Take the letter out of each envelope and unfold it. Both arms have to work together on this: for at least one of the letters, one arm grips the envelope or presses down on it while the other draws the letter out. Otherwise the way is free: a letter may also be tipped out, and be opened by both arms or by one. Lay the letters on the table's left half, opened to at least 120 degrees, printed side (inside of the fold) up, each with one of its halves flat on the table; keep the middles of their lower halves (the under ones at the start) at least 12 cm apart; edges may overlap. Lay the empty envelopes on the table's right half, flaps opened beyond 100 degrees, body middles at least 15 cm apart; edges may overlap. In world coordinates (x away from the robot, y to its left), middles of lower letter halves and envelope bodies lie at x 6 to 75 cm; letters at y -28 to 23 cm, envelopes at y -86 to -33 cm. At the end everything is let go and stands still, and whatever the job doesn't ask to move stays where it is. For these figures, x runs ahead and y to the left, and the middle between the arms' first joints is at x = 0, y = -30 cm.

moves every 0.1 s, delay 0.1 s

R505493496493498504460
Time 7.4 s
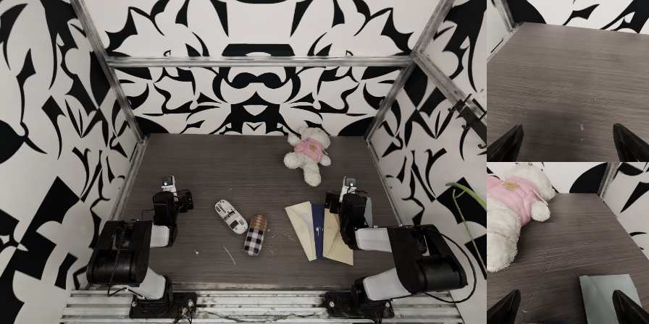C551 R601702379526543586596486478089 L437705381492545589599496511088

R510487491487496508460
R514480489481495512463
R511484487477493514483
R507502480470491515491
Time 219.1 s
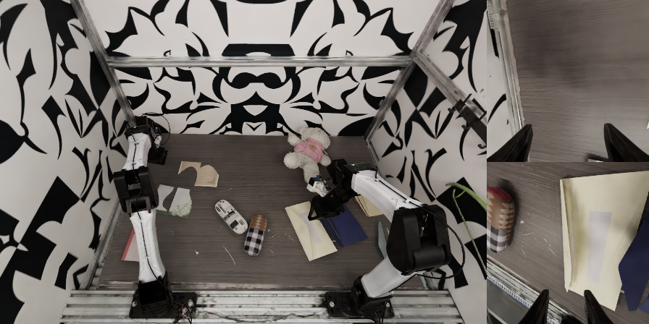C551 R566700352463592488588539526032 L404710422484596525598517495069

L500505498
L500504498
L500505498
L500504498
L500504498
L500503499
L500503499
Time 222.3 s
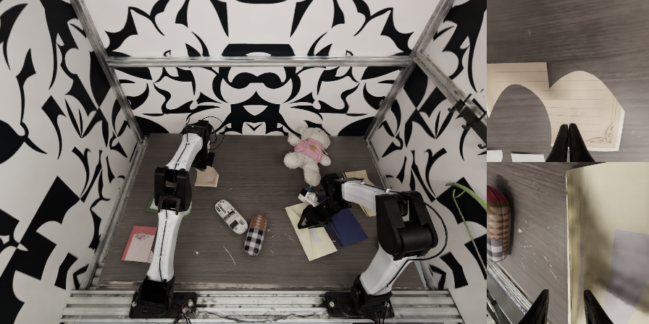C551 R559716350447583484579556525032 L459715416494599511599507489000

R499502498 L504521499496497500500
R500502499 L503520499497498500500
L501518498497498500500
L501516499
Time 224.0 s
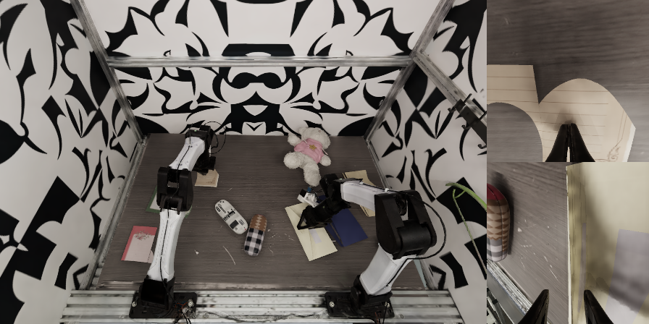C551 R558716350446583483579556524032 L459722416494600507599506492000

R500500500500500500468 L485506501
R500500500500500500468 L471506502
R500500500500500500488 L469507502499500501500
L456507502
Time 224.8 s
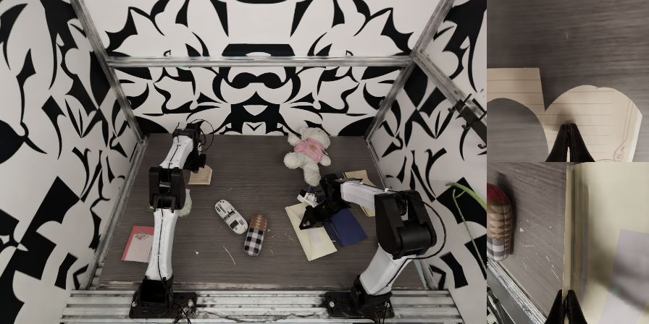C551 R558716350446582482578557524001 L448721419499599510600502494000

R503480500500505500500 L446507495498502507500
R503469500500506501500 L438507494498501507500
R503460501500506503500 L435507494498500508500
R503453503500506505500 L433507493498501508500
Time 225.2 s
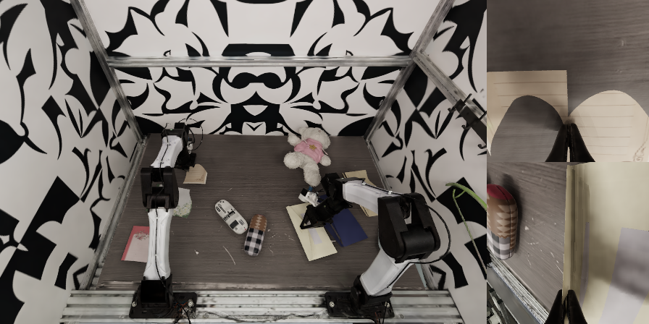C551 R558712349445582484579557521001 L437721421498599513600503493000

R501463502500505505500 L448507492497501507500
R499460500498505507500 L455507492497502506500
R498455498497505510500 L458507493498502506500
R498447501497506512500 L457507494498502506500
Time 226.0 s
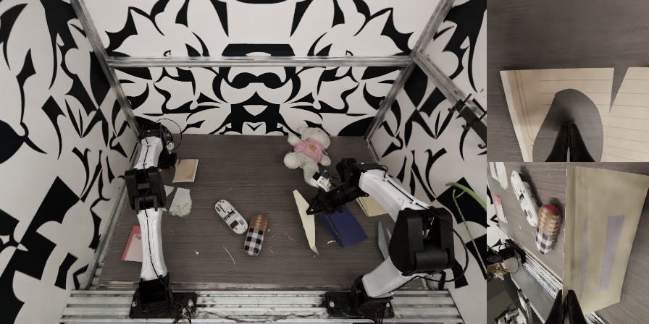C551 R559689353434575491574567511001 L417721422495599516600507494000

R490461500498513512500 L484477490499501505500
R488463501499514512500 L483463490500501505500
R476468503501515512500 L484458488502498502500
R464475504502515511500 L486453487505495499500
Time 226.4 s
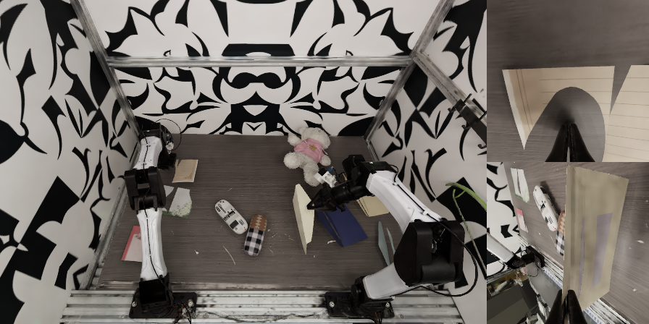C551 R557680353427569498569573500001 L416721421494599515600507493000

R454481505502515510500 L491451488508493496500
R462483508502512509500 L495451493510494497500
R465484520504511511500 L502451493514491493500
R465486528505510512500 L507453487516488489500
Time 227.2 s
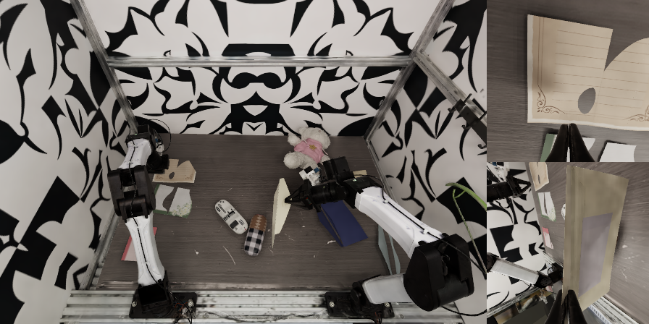C551 R538678357420558510557581486000 L416712409504598521599494510000

R477483546508500512500 L507461491517489490500
R477476549511499513500 L506460496518489491500
R477475551511499513500 L506462494517489491500
R482477539510498511500 L504464498515492493500
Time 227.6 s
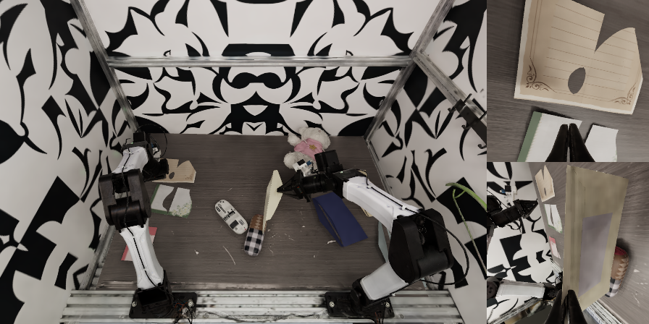C551 R533680370416553512551584484001 L419710402511595528596483520000

R481478538509498512500 L506465495515491492500
R480478540509498512500 L507466492516490491500
R478479545509499513500 L509466485516489490500
R472480543509499513500 L511463484518488489500
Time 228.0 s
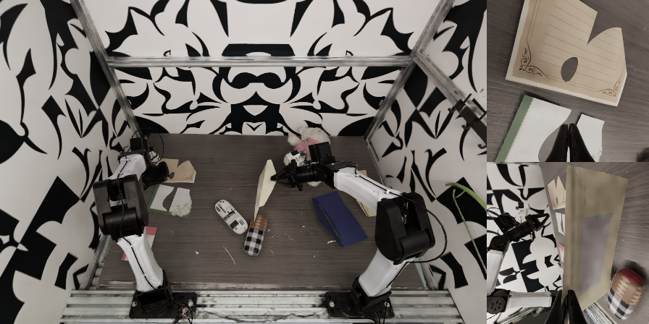C551 R528680381412546513544588485001 L422708397517592535592473528000

R466479538509498513500 L514461483520486488500
R470477528509497511500 L511464490518489490500
R466477524509497509500 L511465491518489490500
R464477524509497507500 L512466491519488489500
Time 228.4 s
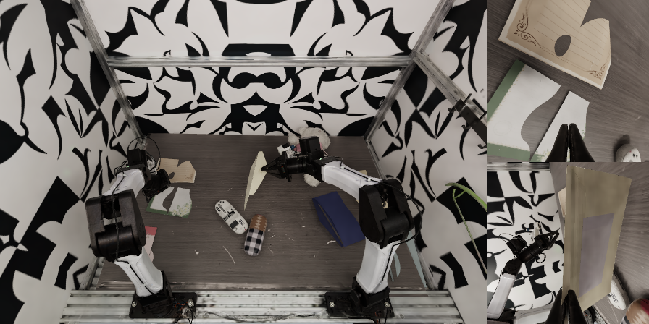C551 R520681392409539514537592486001 L427704389522586546584460536000

R467479522508497506500 L511471489516489490500
R464483521508497506500 L512470490517489490500
R463486521507498505500 L513469494518488490500
R464486520507499505500 L514472492517489490500
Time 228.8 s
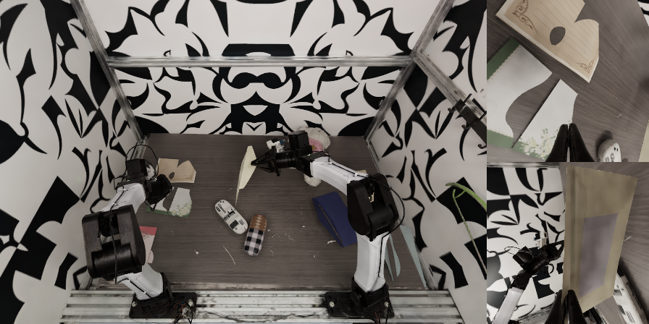C551 R510679397407535511534593489001 L431702383524580555574448543000

R460486519507499504500 L515472493517489490500
R459486518507499504500 L517473496518489490500
R460486520507500504500 L517475495517490490500
R458488517506500504500 L518476495517489490500
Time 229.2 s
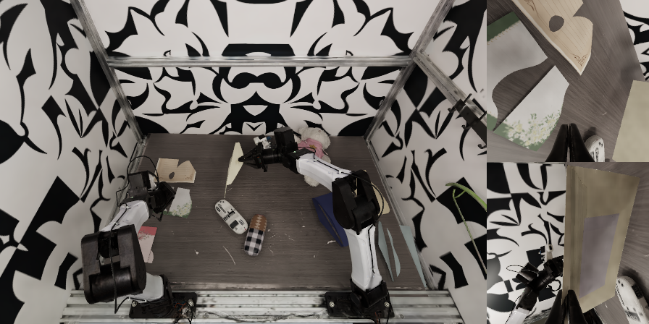C551 R498679402406533509533594491001 L436701377525572564562437547000

R457490515505500504500 L517475497518488490500
R456490514505500504500 L517476496517488490500
R455491510504500504500 L515476497517487491500
R455492508503500503500 L514476499517486491500
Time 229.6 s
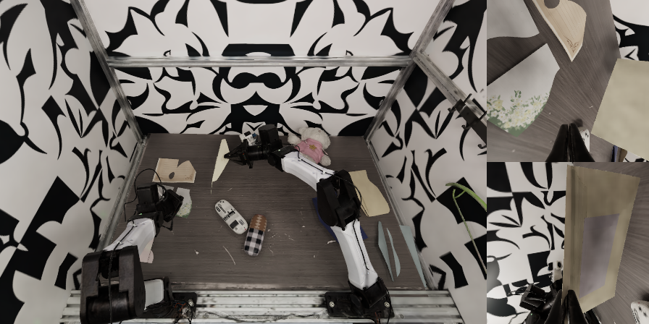C551 R484680406405531508530595494000 L444701372527564572549426547000

R454493507503500503500 L515478499518485491500
R467492506503500502500 L507478502516488494500
R483493504 L511477503517485492500
R496493504 L517475505519482489500
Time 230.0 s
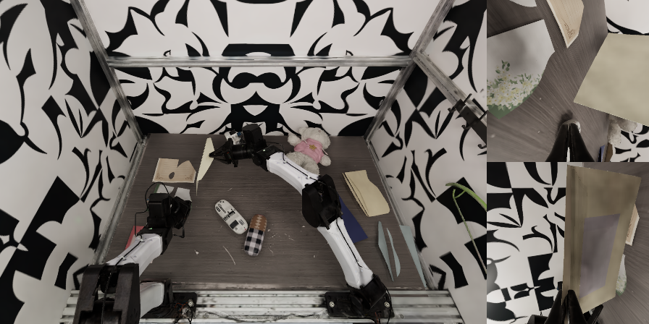C551 R470680406405529506529596495000 L451702368526557578537420547000

R500491506503502501500 L528477504521481487500
R500490506504502502500 L524475507521480486500
R499488507504502503500 L513472512520479487500
R499488507505502503500 L506469514520480488500
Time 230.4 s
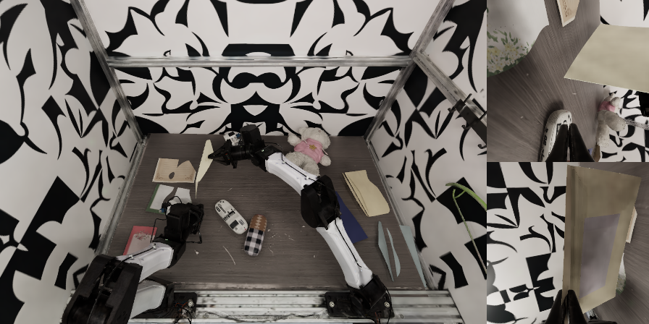C551 R470681406405531505530595493000 L464705366524549584526414544000

R499488506505501503500 L503469513519482490500
R499489505505501503500 L502472510517485491500
R499491503504500502500 L501473507515488492500
R499496501 L499474506513489493500
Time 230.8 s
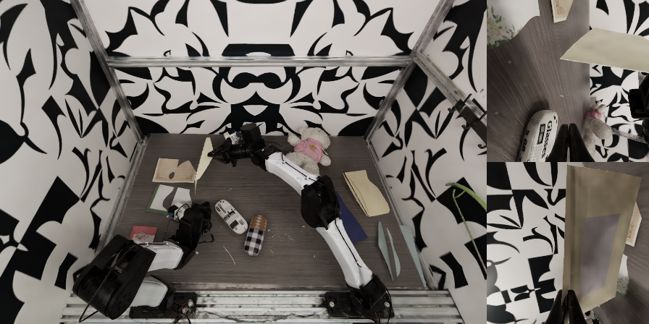C551 R470679407405529507529596496000 L468703368516540590514409538000

R500498500 L500477505512491494500
L501480504511492495500
L502480504510493495500
L502478505510493494500
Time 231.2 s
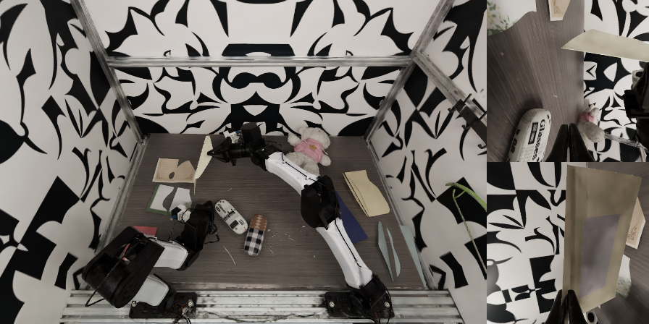C551 R470678407404528508528596497000 L471703368513536592509407535000

L499477505510494495500
L497478506509495496500
L496477506509495497500
L497478505508496497500
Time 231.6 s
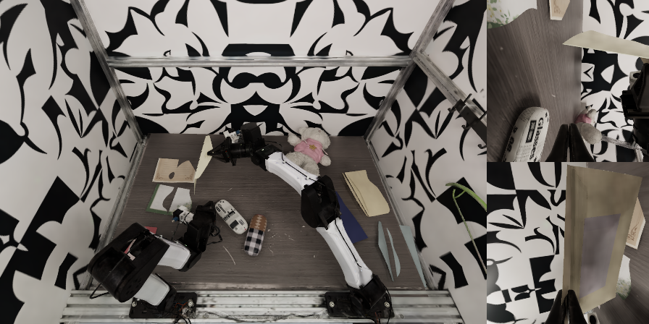C551 R470678407404528508528596497000 L471702368511534594506406533000

L498480505507497497500
L498480505507498498500
L499481504507498498500
L499484503506499498500
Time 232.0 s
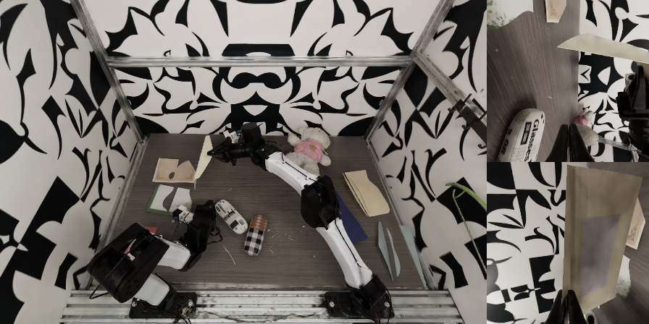C551 R470678407404528508528596498001 L471700368509531595504405531000

L499490502504499499500
L500496501
hold
hold
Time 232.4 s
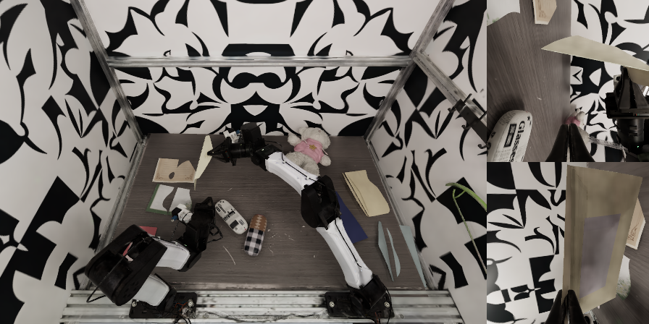C551 R470678407404528508528596498000 L471697369509527596502404527000

hold
hold
L502500515
L504500529
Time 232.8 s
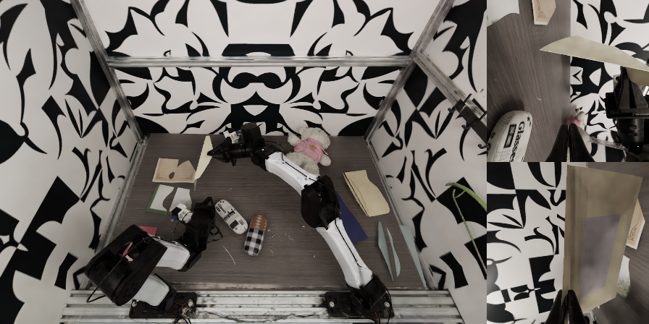C551 R470678407404528508528596498000 L471697370508526596502404526000

L506501541
L504504532
L504506525498503501500
R500499500 L503508522497503501500
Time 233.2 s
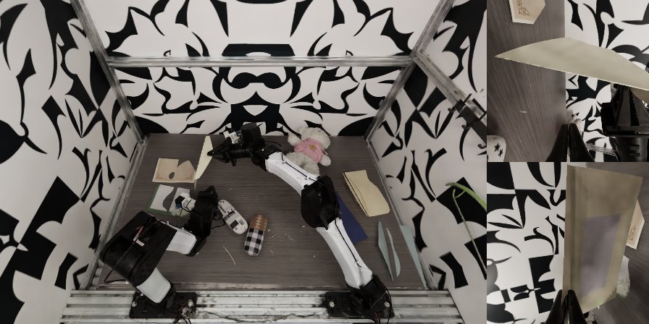C551 R470678407404528508528596497001 L472695381507525597502403525000

R515495499499500501500 L494513517496503501500
R529492498 L485517509495503501500
R540493497501500503500 L480522501493503501500
R543480501506500506500 L481524498493504501500
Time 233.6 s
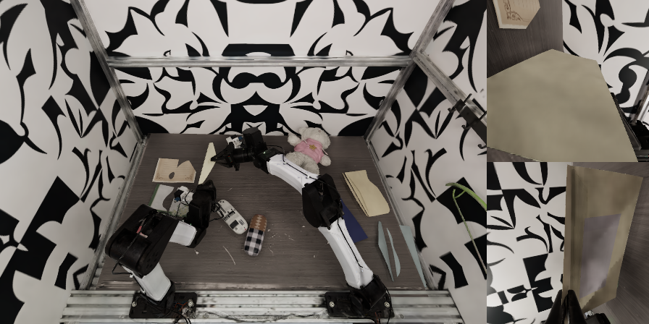C551 R474686406406533506532594490000 L469695387507525597502403525000

R536481500509499508500 L480524497493502501500
R528490499509497509500 L478525496493501501500
R521504497508496508500 L472525496493498501500
R520514498506496507500 L468523497494496501500
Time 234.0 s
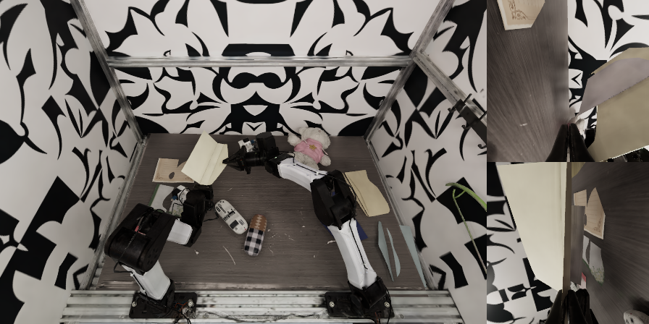C551 R484689406405530510529595492000 L468698387514528595503404528000

R515520499505496506500 L467519499495494501500
R511527498503495505500 L466516500496493502500
R505536499501495504500 L464516500496492502500
R502549499499496502500 L463517500496491502500
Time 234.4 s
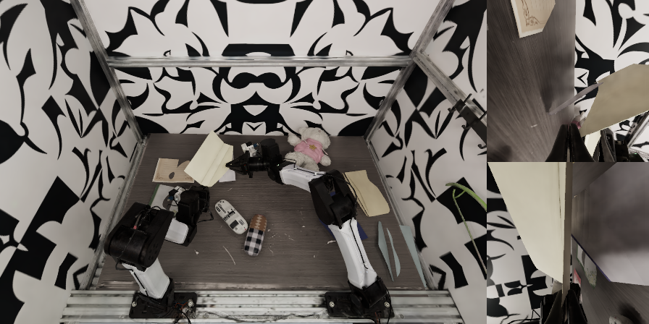C551 R486694406404524512524597499000 L464702387517532593504405532000

R497556498496496501500 L465515499497491502500
R493556496495496500500 L469510501498492502500
R493541495496496500500 L478502502501494501500
R493517497499497501500 L491502500
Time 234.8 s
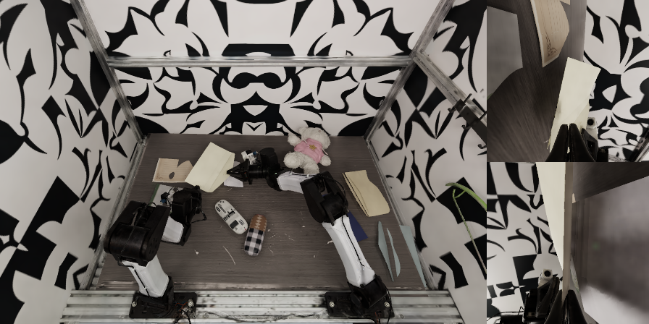C551 R487711406404525510525597495000 L455705387510536593504407536000

R492491501503498504500 L497504499
R491481502505498504500 L497506498
R492483502504498504500 L497507498
R492485501504498504500 L497508497
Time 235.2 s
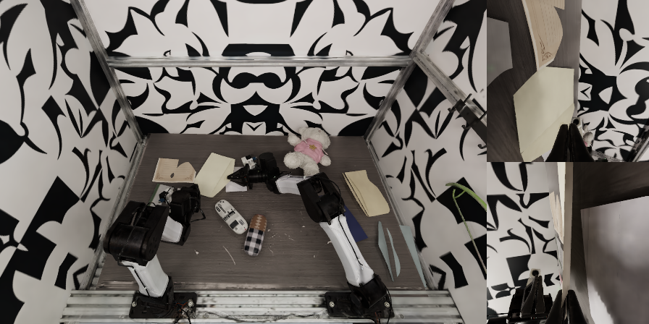C551 R487715406404526509525597494001 L455704388509534594503406534000

R493488500503499503500 L497507497
R496493499 L498506497
R496495500 L496502498
R495494501 L495499498
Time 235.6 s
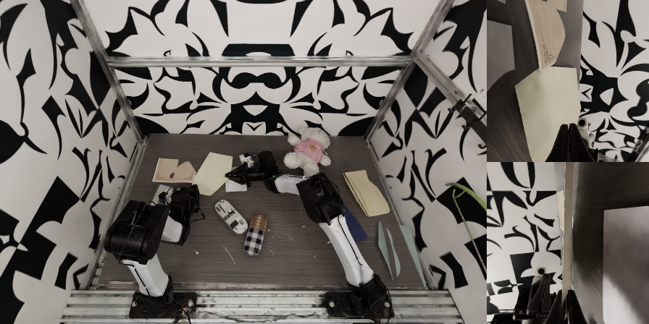C551 R485712406403523508523597497001 L454705388508535593503406534000

R492489502 L492494498
R489487502 L491489499
R486486502 L489483499
R484485502498501498500 L488481499
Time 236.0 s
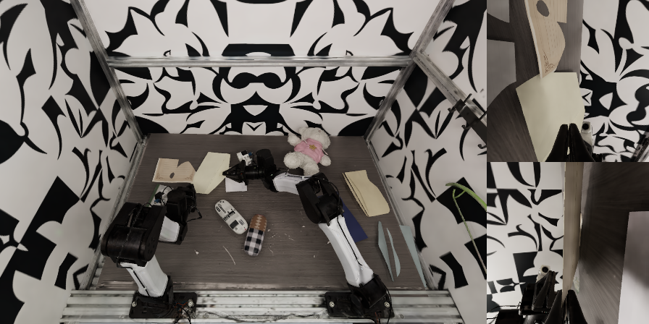C551 R482708406402521507521598500001 L449704388506535594503406535000

R483485503497502498500 L487480500499503500500
R482485504497503497500 L487479501498504500500
R489494504496503497500 L494484502498504499500
R496503504496503496500 L501490502499504499500
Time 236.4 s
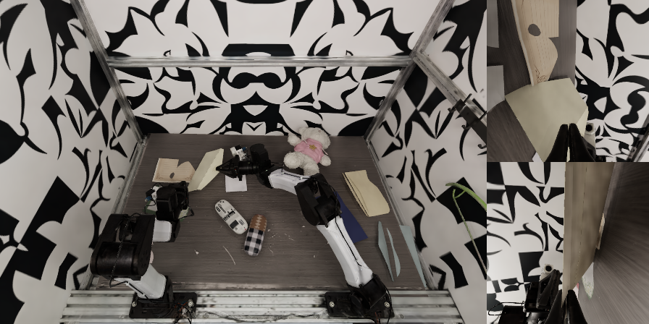C551 R475699406402519506519598502001 L443698388505534594502406534000

R502512504495503496500 L506497500498504499500
R505515504495504496500 L506498500498504499500
R504513504496503496500 L505496501499503500500
R504512504496503496500 L504494502
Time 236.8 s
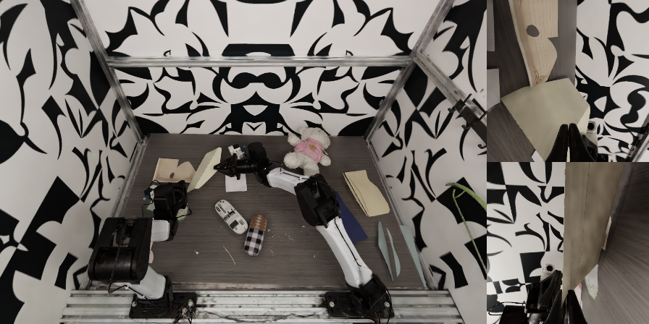C551 R474699406402520506520598501001 L443698388507536593503407536000

R504511504497503497500 L503492502
R503508503498502498500 L502492502
R503506503 L502496501
R502505501 L501499501
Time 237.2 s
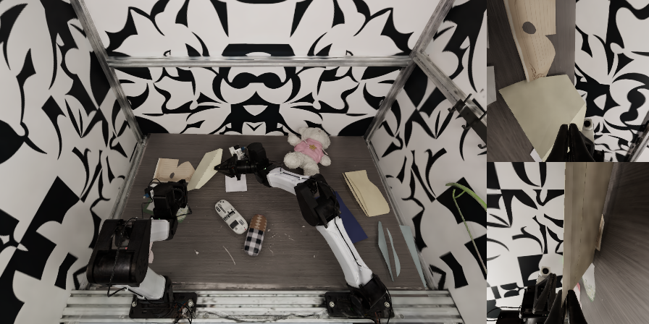C551 R474700407403522508522597498001 L443696388508536593503407536000

R501504500
R500503499
R500503499
R500502500
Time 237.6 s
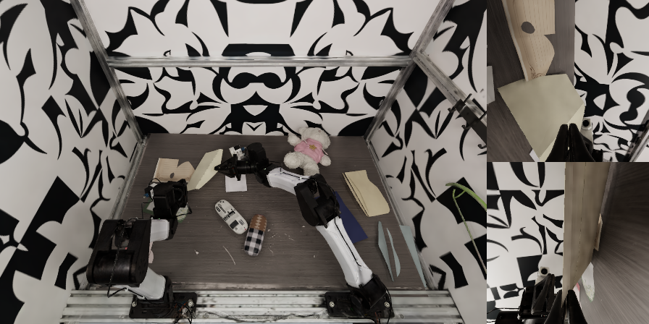C551 R474701407403523508523597497001 L443696388508536593503407536000

hold
hold
hold
hold
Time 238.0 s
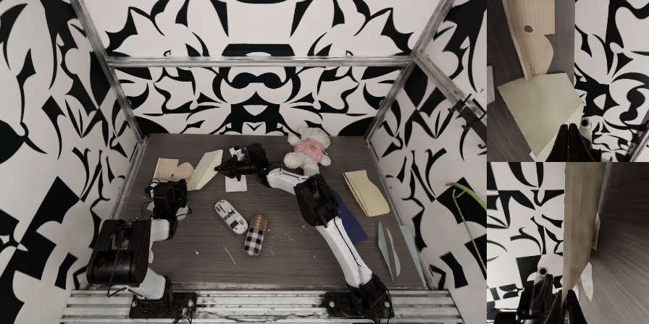C551 R474702407403523508523597497001 L443696388508536593503407536000

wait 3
R505484499500496500500 L499496491
R509470498499492500500 L498491483
R512457498499489500500 L498488476
R519446498500488500500 L498492472
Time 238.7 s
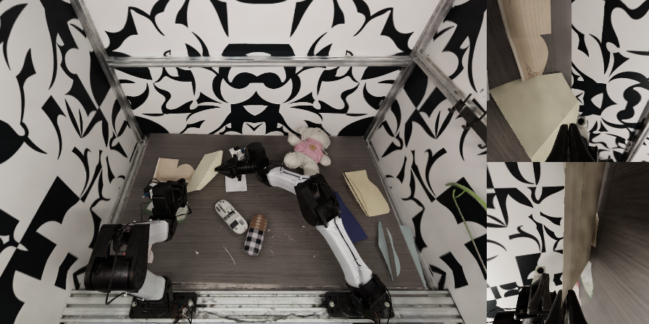C551 R475702406403525505524597495001 L443694388508535593503406534000

R524444495500487500500 L497500471496500499500
R524449491499488499500 L497507474494500499500
R529448488500490499500 L498512481494500499500
R534447487501493499500 L499515487494500500500
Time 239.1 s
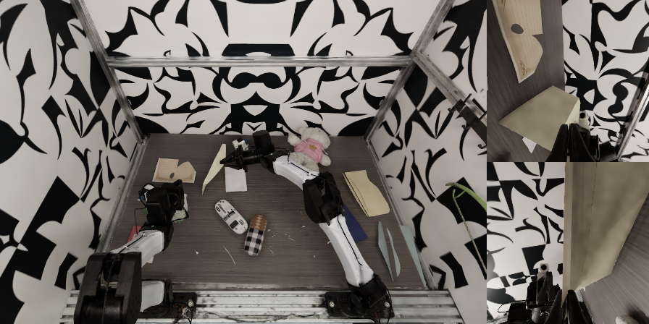C551 R481692408404526495527596494001 L443686381509531595503405530000

R537447486502495499500 L499517491494500500500
R538452480502496497500 L502515493492503503500
R538461471501497493500 L504513496491507506500
R536471464499497490500 L506511498490510508500
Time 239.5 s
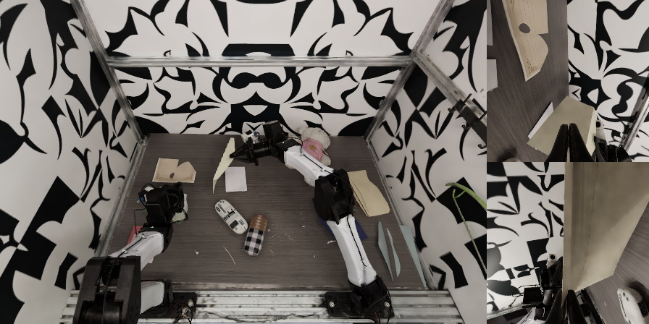C551 R490682407405529493529595495001 L443688380509534594504406533000

R536476461498497489500 L508505502491512510500
R538478461498499488500 L510507503490512511500
R538481463498500487500 L510511502489512511500
R539483463499500486500 L512516501487513511500
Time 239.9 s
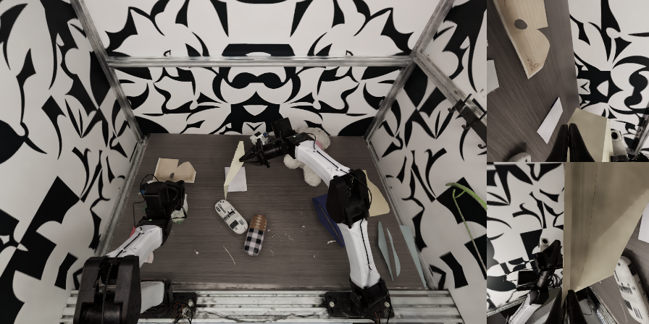C551 R502676397409540490541591492001 L445687381515542590518410539000

R538484462499500486500 L513517501486514511500
R536488462498500487500 L514515500487513510500
R536490460498499485500 L516515500488513510500
R535492458499498484500 L516516500487513511500
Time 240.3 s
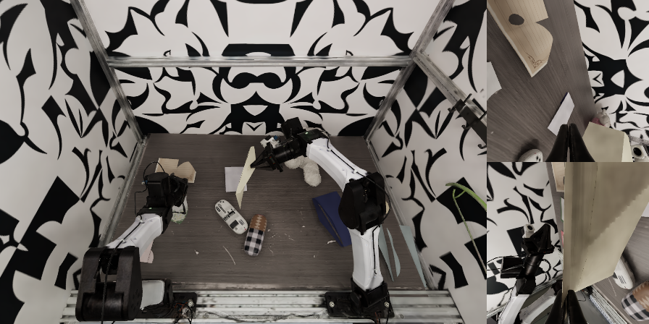C551 R512673387415551490552585490001 L448689384520551584532416544000

R534493457499497483500 L516517500487513511500
R535494454499497483500 L515515501488513511500
R535494453499497482500 L515516500488513510500
R535496450499496481500 L515516500487512511500
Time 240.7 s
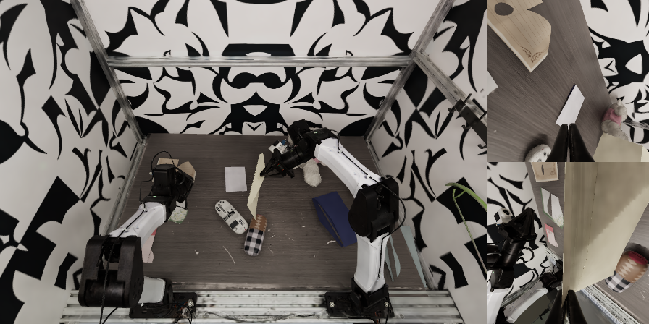C551 R520673377424564488565575490001 L453690387524561576546424546000

R536496451499496479500 L517517501486514512500
R539497452499496477500 L519517502486515513500
R532497460498496481500 L514517500487512511500
R533499466501494480500 L515519499486512512500
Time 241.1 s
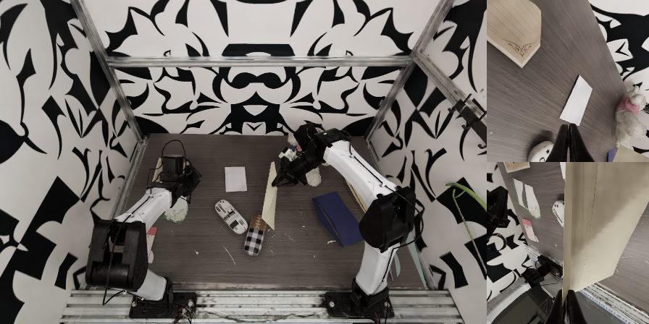C551 R530672367438577487578562491001 L460691391528569567560434544000

R537502472503493478500 L516520500485513515500
R542505476506491476500 L524521506484515517500
R546505478509490476500 L529522509483516518500
R543506480509490476500 L530525509483515518500
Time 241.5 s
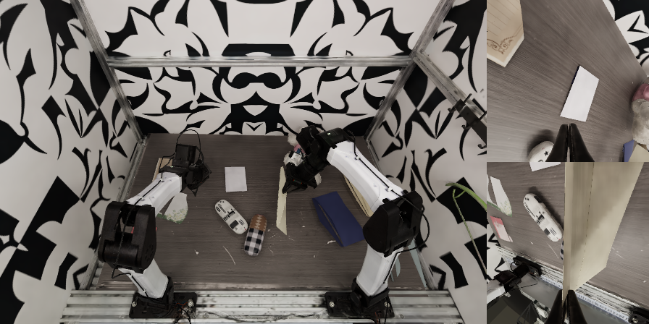C551 R539674363455588488589545497001 L468693396528579555574446539000

R540508481509490477500 L528526507483514518500
R532506485507491481500 L519525501485510515500
R526506485507491481500 L518525500485510515500
R522505486508491481500 L519526502484510516500
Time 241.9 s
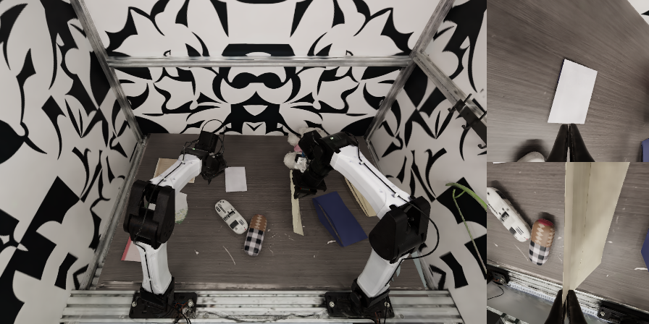C551 R549678360475596492596526508001 L480697403524587543586460531000

R518503486507492483500 L517525502486509515500
R516503486507491482500 L519529500484511516500
R515503487508490480500 L517533497482513518500
R514506485507488477500 L513535499482514520500
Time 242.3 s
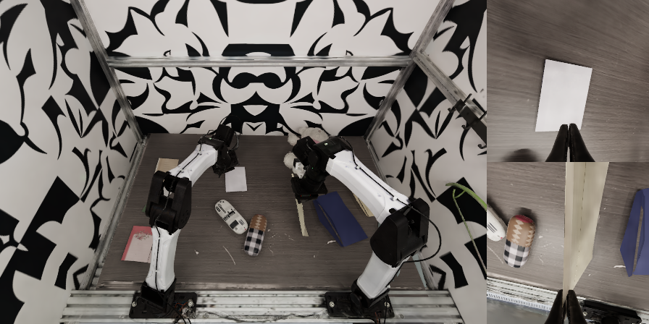C551 R551681358492600496598509517001 L490700409519592534593472523000

R514507485507487476500 L507539492480516521500
R513514488506491474500 L496547482480511519500
R510522490505495473500 L488553477481507516500
R501529492504499473500 L483552474482503513500
